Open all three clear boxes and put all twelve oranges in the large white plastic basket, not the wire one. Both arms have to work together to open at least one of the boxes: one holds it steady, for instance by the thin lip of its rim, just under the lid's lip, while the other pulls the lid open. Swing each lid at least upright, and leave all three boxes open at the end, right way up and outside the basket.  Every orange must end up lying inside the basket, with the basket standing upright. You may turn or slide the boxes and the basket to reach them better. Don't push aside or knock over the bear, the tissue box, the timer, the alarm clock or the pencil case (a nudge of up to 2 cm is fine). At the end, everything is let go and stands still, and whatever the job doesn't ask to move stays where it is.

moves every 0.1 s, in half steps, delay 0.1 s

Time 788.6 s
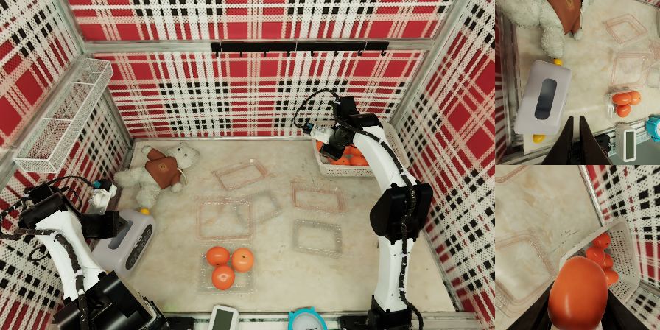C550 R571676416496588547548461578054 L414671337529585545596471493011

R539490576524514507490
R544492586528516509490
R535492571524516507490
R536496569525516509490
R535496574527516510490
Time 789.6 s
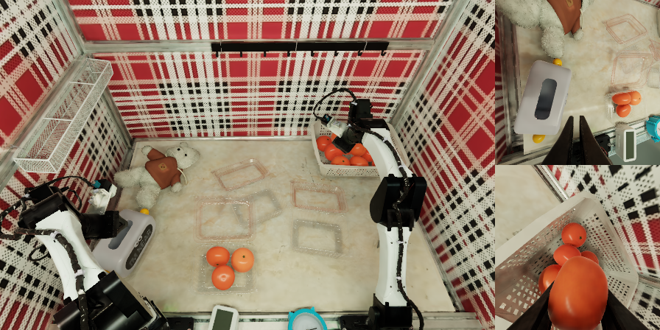C550 R589686436500581559563454562053 L414671337529585545596471493010

R526504570527514510490
R521510559525512509490
R511504553524510507490
R504502548524508507490
R501512542520508506490
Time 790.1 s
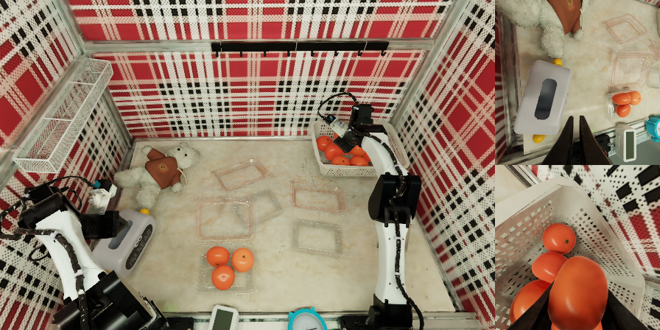C550 R594692444502576565569452554053 L414671337529585545596471493010

R503522535516506505490
R503518528513506506490
R502514523511506505490
R500510519511504505490
R498514518509504504490
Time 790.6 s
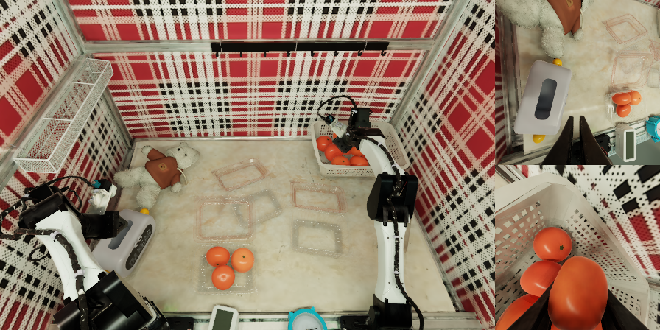C550 R594696447502574567570451551053 L414671337529585545596471493010

R497518515509504504490
R497520515508504503490
R497518512507504504490
R495512511505502503490
R497514508505502503490
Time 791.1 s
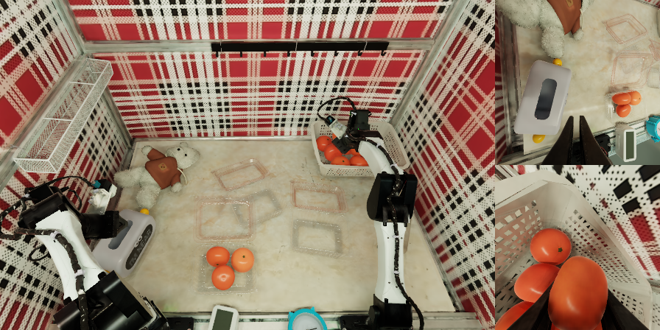C550 R594697448502572569571450550053 L414671337529585545596471493010

R497514508
R496512507
R495512504
R496510502
R496510499
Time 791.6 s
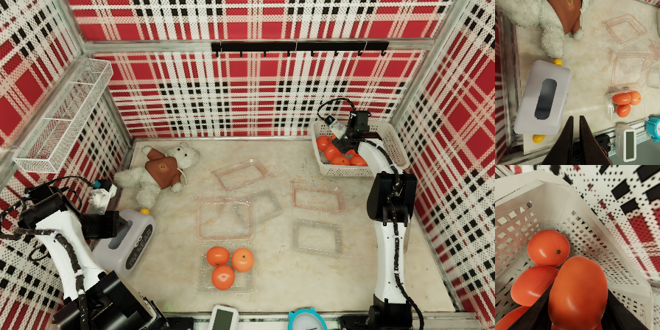C550 R595698450502570571572449548053 L414671337529585545596471493010

R495508497
R495508497
R496508495
R496506495
R499506494
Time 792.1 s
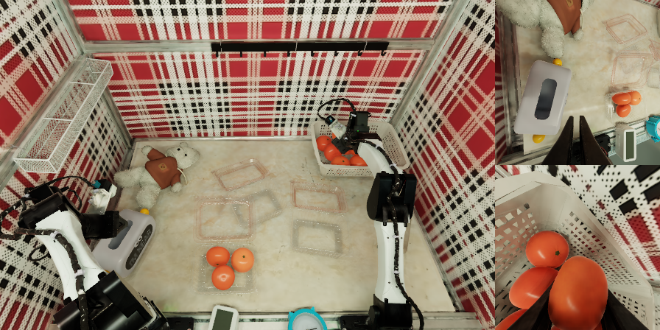C550 R595698450502570572572449547053 L414671337529585545596471493010

R499508494
R499506494
R499506494
R499506494
R499506494
R499506494
R501506496
R501506496
R499504497
R499504497
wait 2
R499502497498500499523
R499502497498500499523
R499502497498500499516
R494512494493500500500
R493512493493500500500
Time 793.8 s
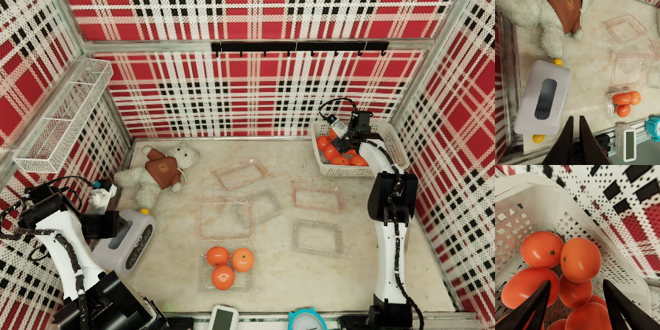C550 R596697451503568573573448545074 L414671337529585545596471493010

R493512493493500500500
R493498486
R493484478
R492458473496498499500
R492430468494496498500
